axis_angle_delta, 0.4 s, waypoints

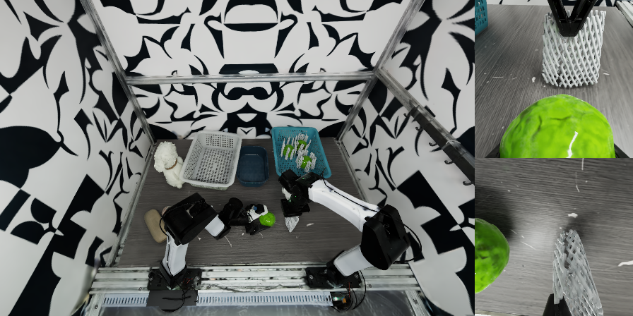R 220 -160 95, -1 4 -100, 14 -99 -4, 2. L 221 -61 41, 12 -93 -35, -99 -13 0, 67. Camera -127 63 907, 63 0 -78, -1 -100 0

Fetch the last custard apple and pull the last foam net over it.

right position: 0.0 -0.2 -0.5; rotation: -0.28 0.09 -0.95 0.6; gripper: 0.0
left position: -0.1 0.0 0.0; rotation: -0.23 0.34 -0.91 0.2; gripper: 5.6
